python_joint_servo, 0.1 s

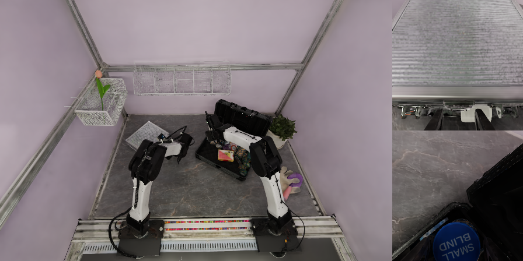R joints 30 129 100 -28 15 4, 506 -61 72, 59 5 -81, 30 -94 16, 57. L joints -27 121 72 -26 -56 -72, 423 250 43, 49 68 -55, 81 -59 -1, 36. Camera -118 56 879, 63 -1 -78, -2 -100 0
right.servo_j([0.532, 2.245, 1.748, -0.487, 0.256, 0.077])
right.gripper.move(0.057)
left.servo_j([-0.466, 2.114, 1.256, -0.461, -0.981, -1.263])
left.gripper.move(0.036)

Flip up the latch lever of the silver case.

right.servo_j([0.532, 2.251, 1.755, -0.508, 0.254, 0.080])
right.gripper.move(0.058)
left.servo_j([-0.468, 2.113, 1.257, -0.460, -0.999, -1.273])
